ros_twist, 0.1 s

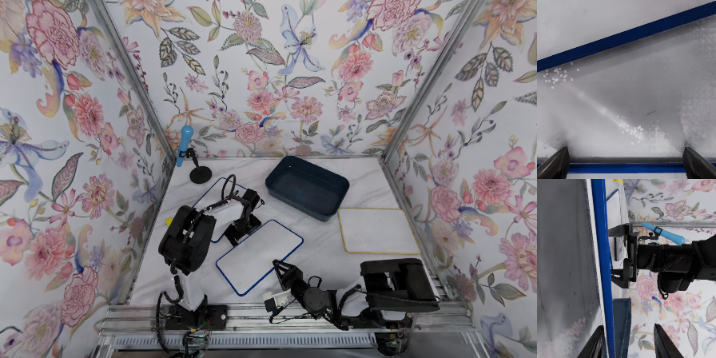R 135 36 109, 74 65 -14, 11 10 99, 39. L 295 166 14, 5 1 -100, 66 -75 2, 94. Camera -124 61 886, 64 0 -77, -1 -100 -1

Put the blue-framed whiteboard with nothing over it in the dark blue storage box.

right_twist: {linear: {x: 0.008, y: 0.007, z: -0.003}, angular: {x: -0.07, y: 0.08, z: 0.00}}
right_gripper: {position: 0.040}
left_twist: {linear: {x: 0.000, y: 0.000, z: 0.000}, angular: {x: 0.02, y: -0.03, z: 0.01}}
left_gripper: {position: 0.094}
